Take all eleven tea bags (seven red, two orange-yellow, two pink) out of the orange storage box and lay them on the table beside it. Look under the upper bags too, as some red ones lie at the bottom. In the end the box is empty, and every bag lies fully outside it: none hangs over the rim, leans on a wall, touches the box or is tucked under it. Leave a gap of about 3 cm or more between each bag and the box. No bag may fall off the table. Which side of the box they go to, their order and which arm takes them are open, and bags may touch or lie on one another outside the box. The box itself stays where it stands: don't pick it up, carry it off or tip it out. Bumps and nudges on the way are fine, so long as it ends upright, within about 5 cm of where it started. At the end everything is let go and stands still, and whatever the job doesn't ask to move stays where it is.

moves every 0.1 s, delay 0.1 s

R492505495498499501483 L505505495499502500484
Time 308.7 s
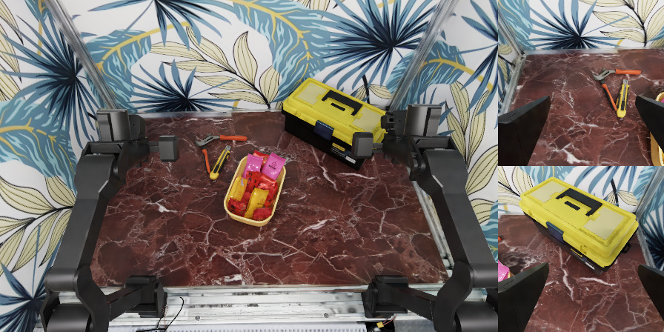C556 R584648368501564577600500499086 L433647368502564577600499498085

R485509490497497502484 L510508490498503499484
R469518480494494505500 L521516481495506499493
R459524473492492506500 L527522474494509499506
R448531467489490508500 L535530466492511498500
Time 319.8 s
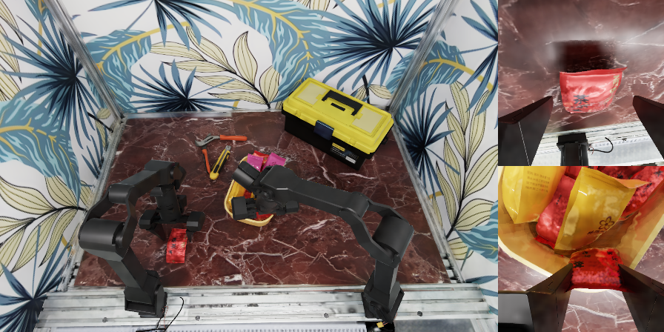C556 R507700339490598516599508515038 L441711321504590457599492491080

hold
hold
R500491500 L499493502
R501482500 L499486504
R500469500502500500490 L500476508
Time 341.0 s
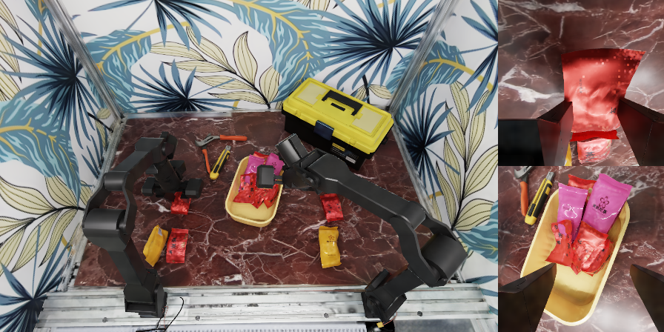C556 R516685363471587541595530504071 L442707352513598487598485485036

R466517552493510500500 L500509499
R472520543495509500500 L500509499
R481522526497505500500 L500509500
R489521514 L500508500
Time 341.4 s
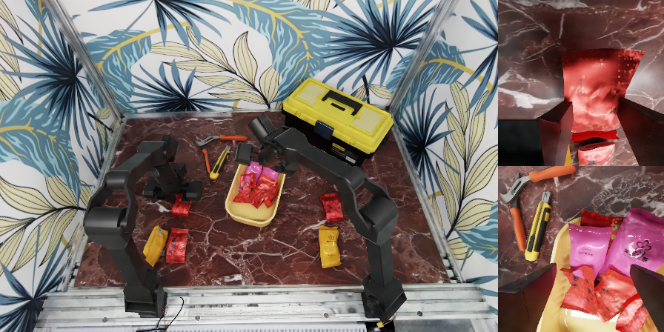C556 R504694380476590537595529490071 L442711352513598487598485486036

R495513504 L500505499
R499504502 L500502499
hold
hold
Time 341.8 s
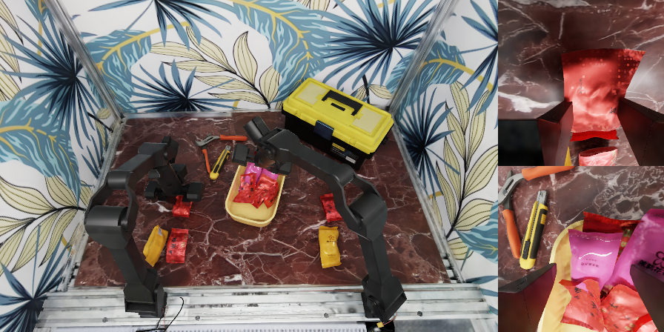C556 R503697381476590537595529490071 L442712352513598487598485486036

hold
R497506502
R493513502
R493517504
R494519503
R497511502
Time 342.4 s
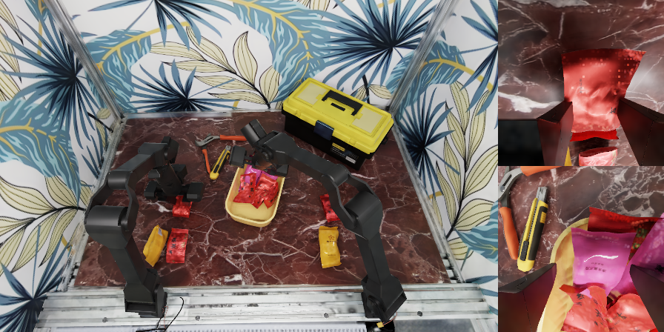C556 R500702382475590537595530491071 L442712352513598487598485486036

R500505500
R502503500
R502503500
R500502499
R500502499
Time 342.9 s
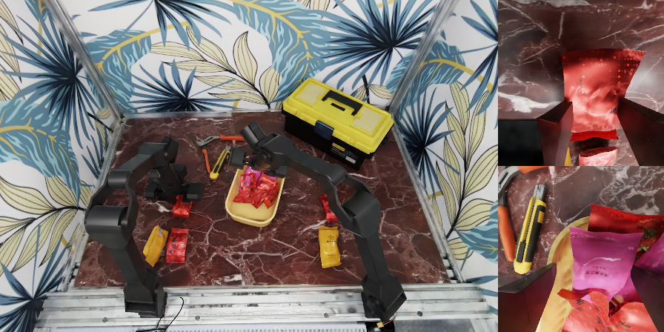C556 R500704382476590537595530491071 L442712352513598487598485486036

hold
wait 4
R500500500500500500460 L500501500500499500540
R500501500500500500460 L500500501500499499540
R499500501501500500460 L500500499500500500538
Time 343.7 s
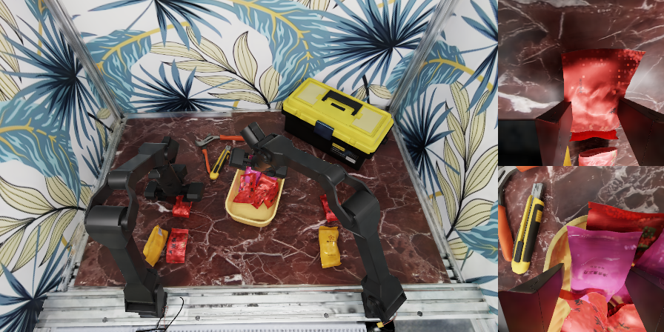C556 R500704382476590537595529491036 L442712352513598487598485486058

R500500501500500500464 L500500500500500500517
R500501500500500500466
R500500500500500500467
R499500499500499500467
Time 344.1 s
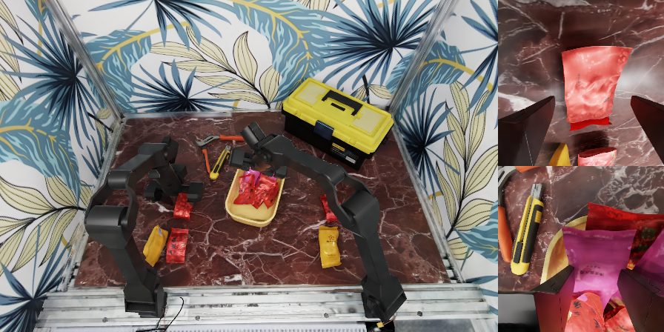C556 R501704382476590537595529491034 L442712352513598487598485486076

hold
hold
R502493506 L500496500
R504485513 L499493501
R506475518 L498488501
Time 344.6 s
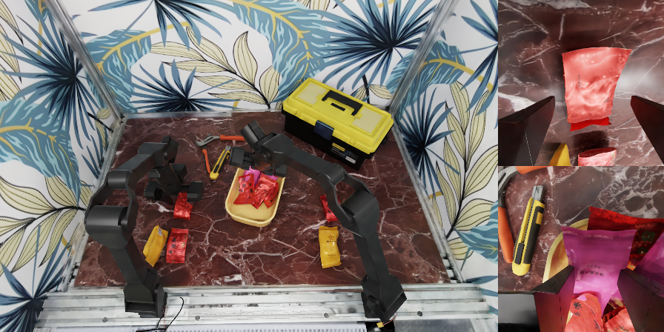C556 R501702385476590537595529491034 L442711352513598487598485487076

R507470520501500501490 L498483502
R506457515504500503490 L498479502
R507446510507500504490 L498478501
R524460487502498500490 L500475499503501499500
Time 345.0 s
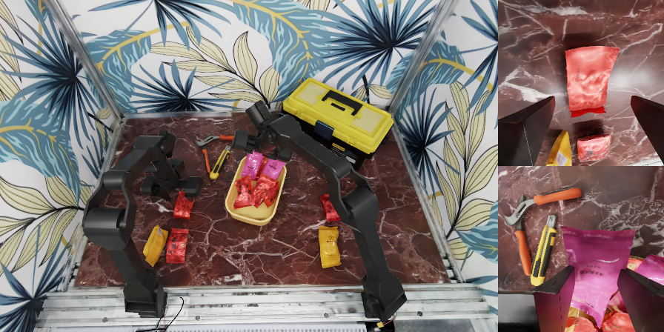C556 R504686392473587541594533492034 L441703353514598487598485487076

R541479466496497496490 L502474499507501499500
R551500454491497493490 L507472495509502498500
R551508450489497492490 L512471492509502498500
R551510448489497491490 L516474488512502497500
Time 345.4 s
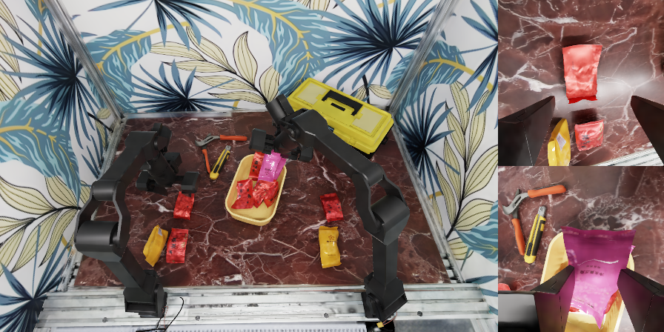C556 R522681376479592532597525493034 L443692351515599498597484482076

R551510448489497491490 L519478486515503497500
R553510448488497491490 L522482484518504496500
R552511448487496490490 L524483483519504495500
R551513449489496491490 L526485482519503495500
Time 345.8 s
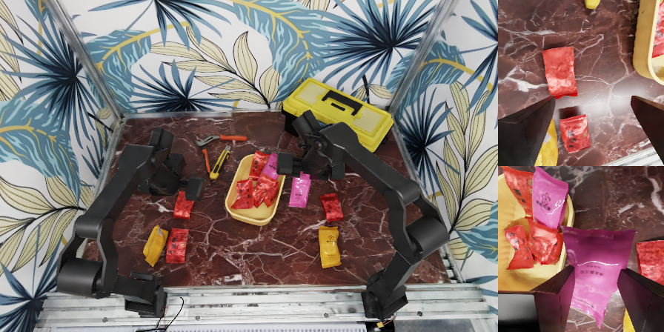C556 R543684355490598515599511494034 L451684345521596519595485474076

R551517449490497493490 L527484482519503495500
R550521450493498495490 L523486483517503496500
R549524452495499496490 L521488484515503497500
R544524457496498496490 L517490487512502497500
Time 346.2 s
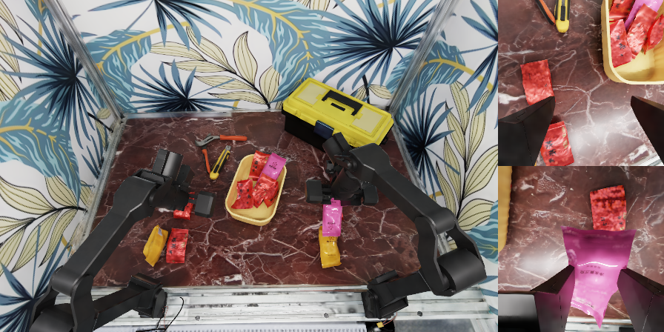C556 R563691335497600504600504497034 L461679338527587540593486466076

R540523462496498496490 L514491490510501497500
R528517472497498497490 L510494493507501498500
R519512481498499499490 L508496494505501499500
R509505491 L503497498
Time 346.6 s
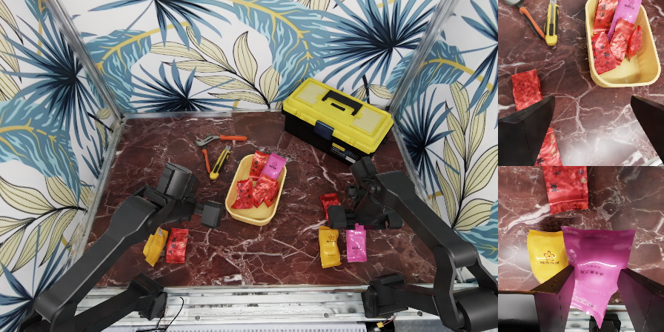C556 R576697323500600500600500499034 L466676335531582549592487463076

R504502497
hold
hold
hold
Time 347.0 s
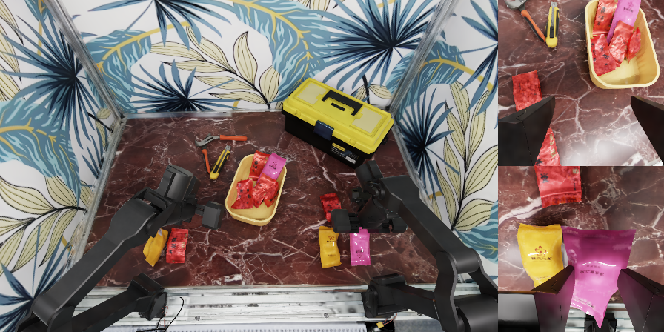C556 R577698322500600500600500500034 L466676335530581550592488464076

R500503500 L508503503499501500462
R500508500 L516506506499502500462
R499514500 L531512514499505501475
R499517500 L541516519499506502500
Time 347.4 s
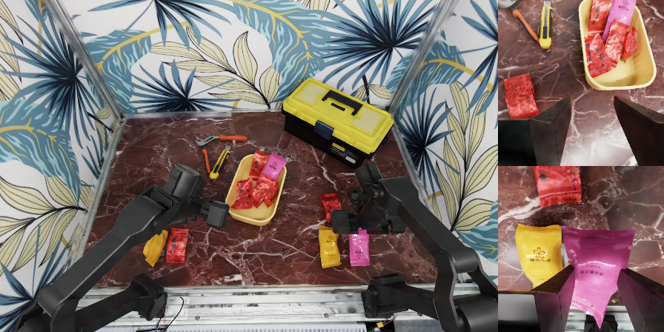C556 R577700322500600500600500500033 L471678336532582548591488461035

R500516499 L552520523498508502508
R500513500 L558522525498509502500
R500510500 L561523527498510503500
R500509500 L561523527498509503500
